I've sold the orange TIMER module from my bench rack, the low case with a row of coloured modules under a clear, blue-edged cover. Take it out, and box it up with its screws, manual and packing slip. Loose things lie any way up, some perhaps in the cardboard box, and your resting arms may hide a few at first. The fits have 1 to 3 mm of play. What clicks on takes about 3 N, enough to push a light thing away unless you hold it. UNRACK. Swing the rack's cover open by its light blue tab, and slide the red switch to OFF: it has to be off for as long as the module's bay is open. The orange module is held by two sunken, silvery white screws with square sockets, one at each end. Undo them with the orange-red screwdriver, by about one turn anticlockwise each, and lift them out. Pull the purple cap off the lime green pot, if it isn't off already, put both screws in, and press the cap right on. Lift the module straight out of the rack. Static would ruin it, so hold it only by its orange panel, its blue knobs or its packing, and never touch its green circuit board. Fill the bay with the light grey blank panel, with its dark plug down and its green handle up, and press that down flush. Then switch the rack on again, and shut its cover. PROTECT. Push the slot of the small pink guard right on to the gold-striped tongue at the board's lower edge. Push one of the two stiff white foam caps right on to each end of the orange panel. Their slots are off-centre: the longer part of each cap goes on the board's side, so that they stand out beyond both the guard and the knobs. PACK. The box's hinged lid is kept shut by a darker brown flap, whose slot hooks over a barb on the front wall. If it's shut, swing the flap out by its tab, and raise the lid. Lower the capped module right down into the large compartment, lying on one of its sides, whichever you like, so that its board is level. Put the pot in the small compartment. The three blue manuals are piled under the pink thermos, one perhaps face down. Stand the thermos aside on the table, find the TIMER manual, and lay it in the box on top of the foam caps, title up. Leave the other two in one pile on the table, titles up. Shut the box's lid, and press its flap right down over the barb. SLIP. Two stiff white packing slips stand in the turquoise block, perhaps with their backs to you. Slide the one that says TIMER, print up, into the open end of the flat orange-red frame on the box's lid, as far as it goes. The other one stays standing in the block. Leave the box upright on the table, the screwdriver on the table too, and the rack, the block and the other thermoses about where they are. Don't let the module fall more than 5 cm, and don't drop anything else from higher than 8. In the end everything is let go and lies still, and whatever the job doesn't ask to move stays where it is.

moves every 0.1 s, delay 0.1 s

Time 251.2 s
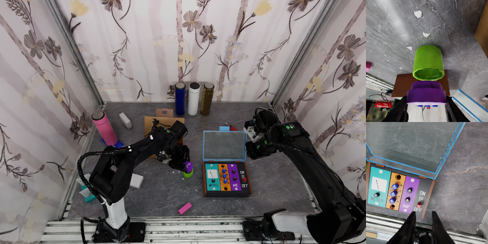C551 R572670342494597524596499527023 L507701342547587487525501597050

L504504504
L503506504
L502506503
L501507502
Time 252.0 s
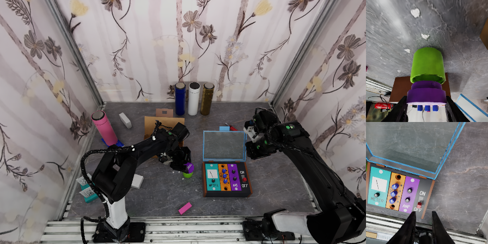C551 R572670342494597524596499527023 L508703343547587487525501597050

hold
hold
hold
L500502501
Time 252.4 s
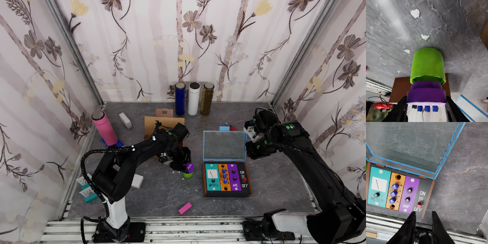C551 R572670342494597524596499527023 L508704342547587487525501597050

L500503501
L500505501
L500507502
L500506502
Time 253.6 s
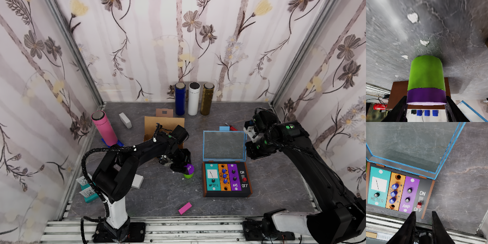C551 R572671342494597524596499527023 L509707342549586488525499597050

L500500500500500500490
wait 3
L500500500
L500499500
L500499501500500500514
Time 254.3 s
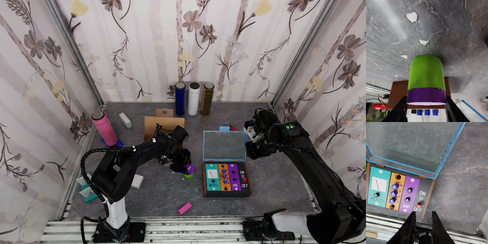C551 R572671342494597524596499527023 L509707342550586489524498597050

L500499501500500500512
L500498501501500500509
L500498501
L501497502
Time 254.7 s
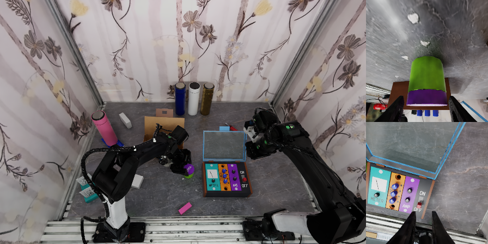C551 R572671342494597524596499527023 L509707342549586488525499597061

L501497502
L501500502501500502500
L500503501501500504500
L500507500501500506500
L499511500501500508500
L498513500501499510500
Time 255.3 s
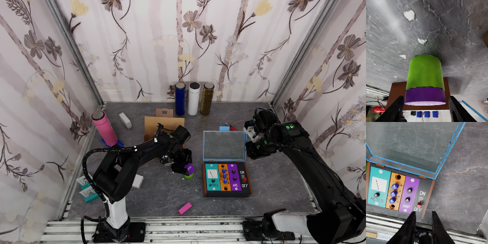C551 R572671342494597524596499527023 L510707343547588490525498597061

L498511501501499509500
L497510501501499508500
L496510501501499508500
L496508500500499506500
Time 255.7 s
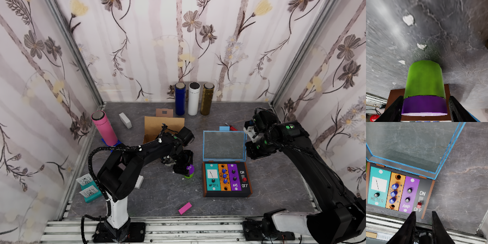C551 R572671342494597524596499527023 L510710343540591491526498597061

L497506500500499504500
L497504500500499503500
L498503500
L498503500
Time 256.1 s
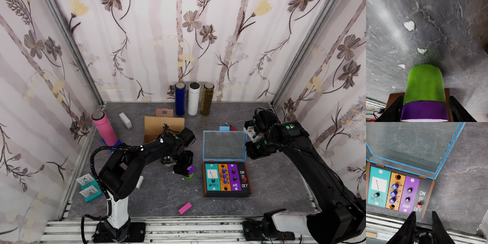C551 R572671342494597524596499527023 L509711343536593492525499597061

L499503500
L499502500
hold
hold
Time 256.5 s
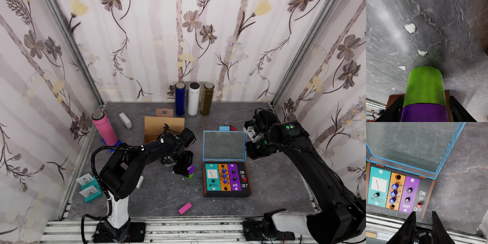C551 R572671342494597524596499527023 L509712343535593492525499597061

hold
hold
L500500500500500500481
L500500500500500500481
L500500500500500500490
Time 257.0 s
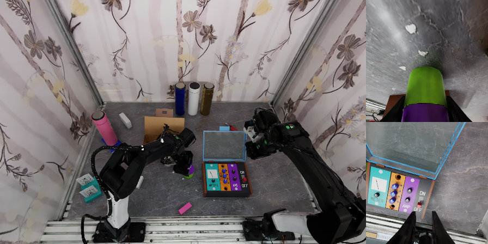C551 R572671342494597524596499527023 L509712343535593492525499597051

L500500500500500500492
L500500500500500500492
L500500500500500500492
L499491500
L499482501
L491463510502501502490
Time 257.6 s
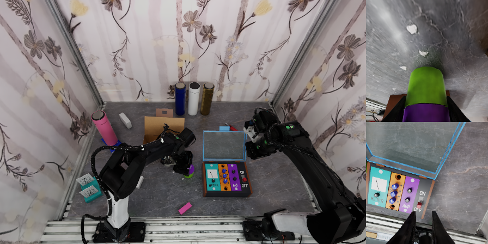C551 R572671342494597524596499527023 L509711343534593491525500597051

L483448519504503503490
L479440530506504493490
L474440537506504483490
L465455537502503487490
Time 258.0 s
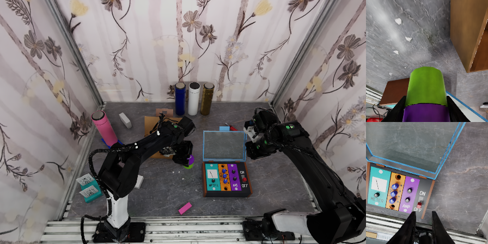C551 R572671342494597524596499527023 L505696353538592496524495597051

L463462536499502493490
L478470542495494500490
L488482547489486505490
L493499533490485507490
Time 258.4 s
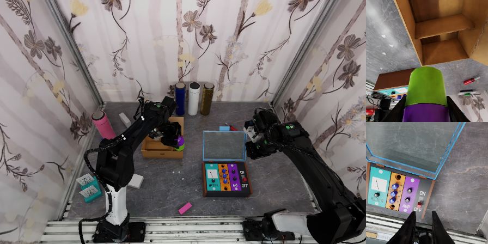C551 R572671342494597524596499527023 L497685369542591500518492598051

L490509518492485507490
L487513498493490506490
L490511498496493503490
L493510499498496502490
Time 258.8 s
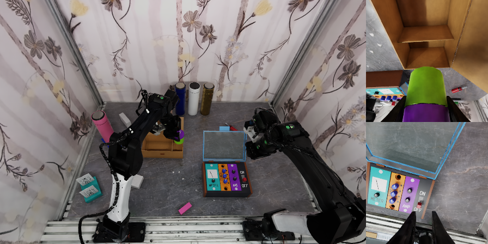C551 R572671342494597524596499527023 L496687376537593498507499600051

L494507500499497501490
L496501503
L497500503
L497500502
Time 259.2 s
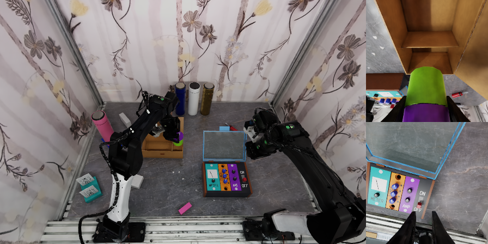C551 R572671342494597524596499527023 L496689375535594497505501600051

L496500502
L496500501
L497499501
L499497500
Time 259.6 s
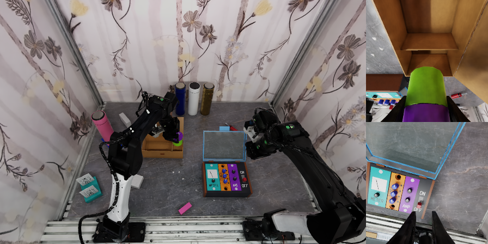C551 R572671342494597524596499527023 L495690375535594497504502600051

L501495500
L501495499
L501495499
L501496499
L501496499
L500496499
L500496499
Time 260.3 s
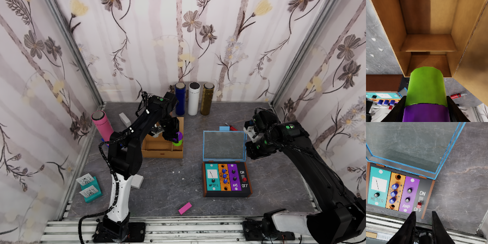C551 R572671342494597524596499527023 L495690376535593498504501600051

L501498499
hold
hold
hold
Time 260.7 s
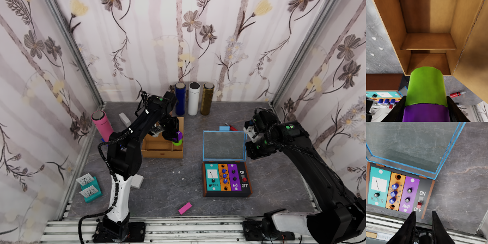C551 R572671342494597524596499527023 L495689376536593498504500600051

L500502500
L500504501
L500507503500499500490
L501510504501498500490
L501512504
L500512505
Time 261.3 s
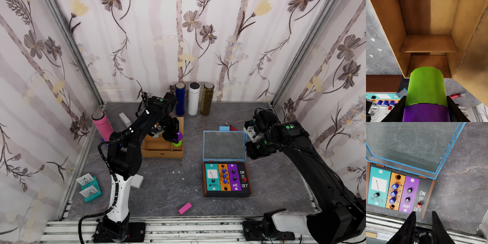C551 R572671342494597524596499527023 L495691375535593498503501600051

L500509505
L501508505
L500506504
L500505504
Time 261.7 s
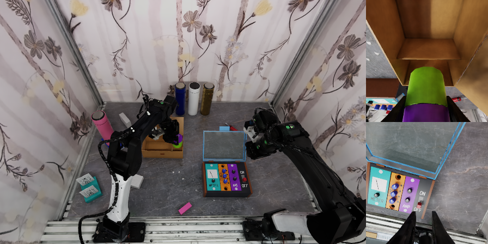C551 R572671342494597524596499527023 L495695376536593498502501600051

L500506504
L499505503
L499504503
L499504503
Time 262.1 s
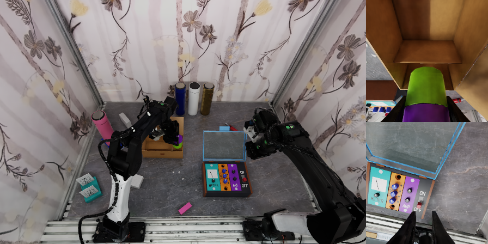C551 R572671342494597524596499527023 L495697376536593498502501600051

L499503503
L499502502
L499500502
L499500502
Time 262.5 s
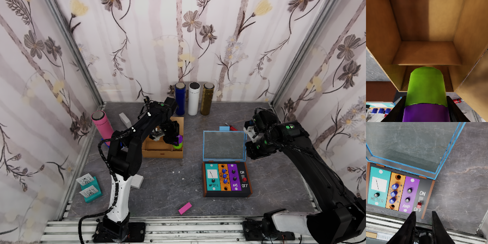C551 R572671342494597524596499527023 L495698376536593499502500600051

L499500502
L499500502
hold
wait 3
L500501501
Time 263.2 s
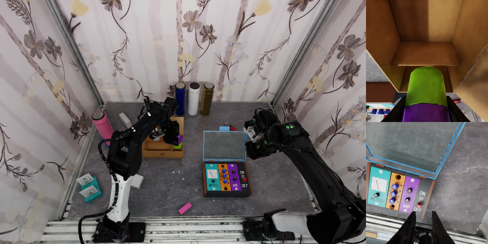C551 R572671342494597524596499527023 L495698377536593499502500600051

L500503500
L500506500
L499509499499499501490
L500508499
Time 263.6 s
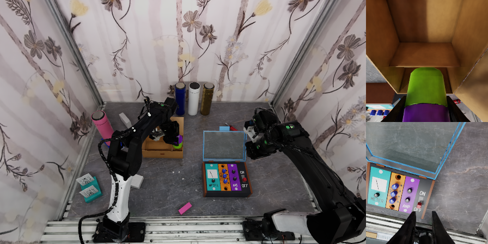C551 R572671342494597524596499527023 L495699377536593500502500600051

L500508500
L500511499
L500512498
L500512498
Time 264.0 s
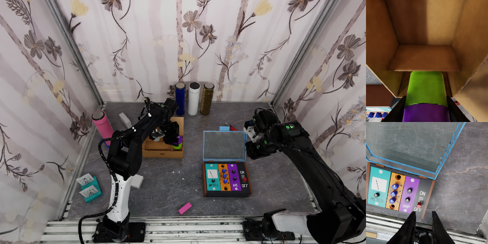C551 R572671342494597524596499527023 L494701377535594500501500600051

L501511500
L501511500
L501512499
L500514499
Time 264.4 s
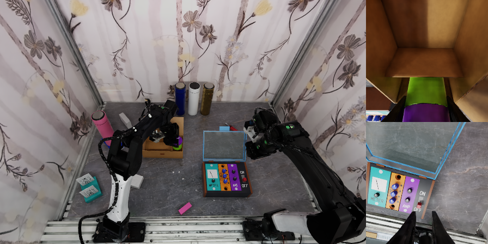C551 R572671342494597524596499527023 L494702377535594500501499600051

L500513499
L501513499
L501514499
L500515498
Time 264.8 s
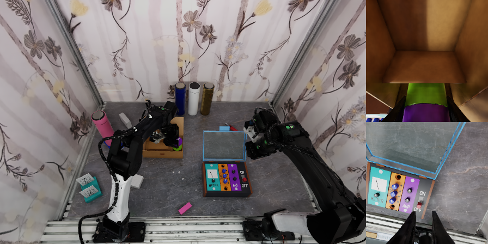C551 R572671342494597524596499527023 L494704377535594501501499600051

L500516498
L501516498
L501515499
L501516499
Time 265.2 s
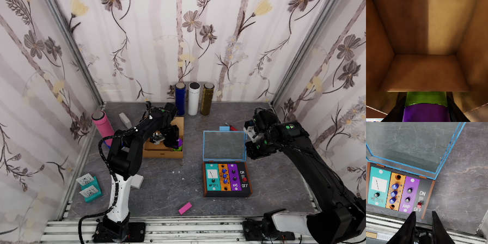C551 R572671342494597524596499527023 L494706377535594501501499600051

L500518499
L500518498497500501490
L500519497496500501490
L500521498497500501490
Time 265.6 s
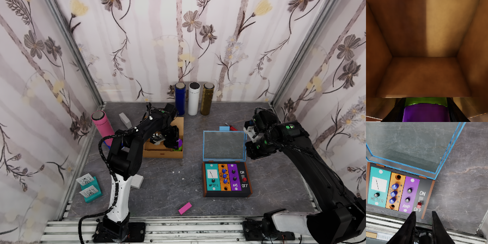C551 R572671342494597524596499527023 L494708377536593502501498600051

L500522497496500501490
L500523497496500501490
L500522497496501501490
L500522497496501501490
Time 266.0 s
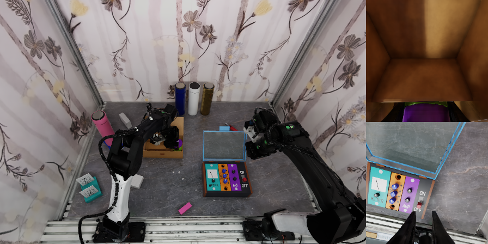C551 R572671342494597524596499527023 L495709377536593502501497600051

L499521496495501501490
L499520496495501501490
L499519495495501501490
L499518496496501501490
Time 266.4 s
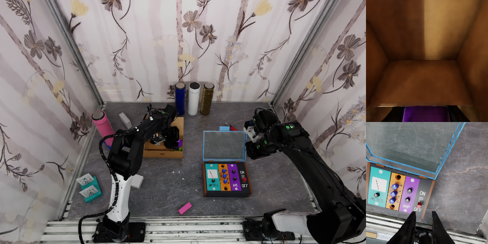C551 R572671342494597524596499527023 L495709377536593502501497600051

L499518496496501501490
L499516496496501501490
L500512496497500501490
L500512496497500501490
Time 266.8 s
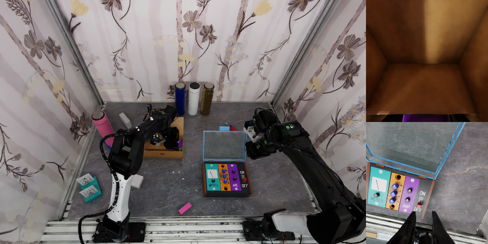C551 R572671342494597524596499527023 L495711377536593501500499600051

L500500500500500500490
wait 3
L501500499
L501498499
L500498499500500500514
L500499500500500500511
L500499499500500500507
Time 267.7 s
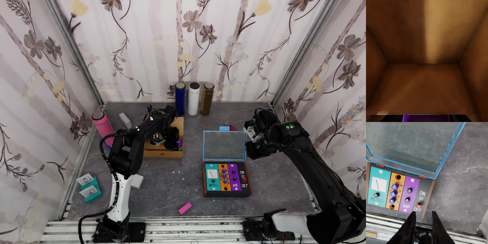C551 R572671342494597524596499527023 L495711377536593501500499600057

L501498500
L501498500
L500498500
L499494500
L497491500
L495483500
L492476501
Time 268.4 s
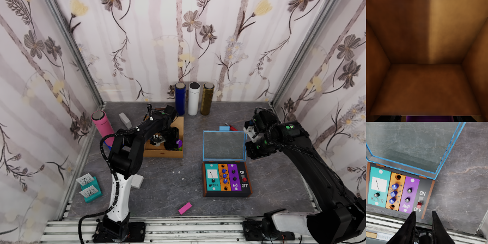C551 R572671342494597524596499527023 L494711377536593500500499600061

L490469502
L489463503
L490461501503502499522
L491460499503503498522
